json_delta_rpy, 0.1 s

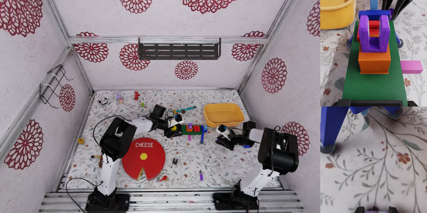R 320 -301 18, 36 61 -71, 85 -52 -1, 24. L 362 -60 71, 1 -87 -50, -100 0 -1, 60. Camera -129 61 885, 64 -1 -77, -1 -100 0

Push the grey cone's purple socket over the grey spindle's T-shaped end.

{"right": {"position": {"x": -0.5, "y": 1.9, "z": 0.8}, "rotation": {"roll": 0.9, "pitch": 0.4, "yaw": 0.0}, "grip": 0.17}, "left": {"grip": 0.55}}
